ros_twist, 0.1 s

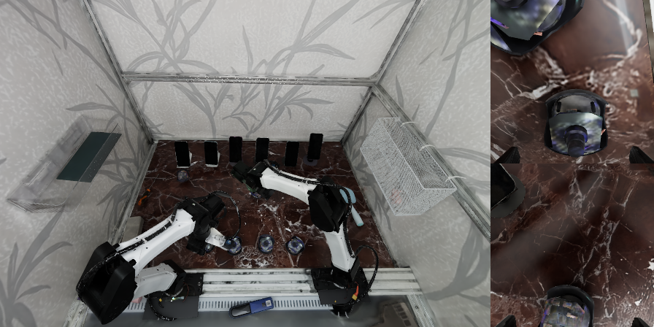R 372 -48 86, 50 -32 -81, -67 -73 -12, 84. L 139 198 66, 1 0 -100, -92 39 -1, 84. Camera -122 76 854, 63 -5 -78, -4 -100 3

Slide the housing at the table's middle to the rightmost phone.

right_twist: {linear: {x: -0.001, y: 0.079, z: -0.018}, angular: {x: 0.10, y: 0.08, z: -0.15}}
right_gripper: {position: 0.084}
left_twist: {linear: {x: 0.000, y: 0.000, z: 0.000}, angular: {x: 0.00, y: 0.00, z: 0.00}}
left_gripper: {position: 0.084}
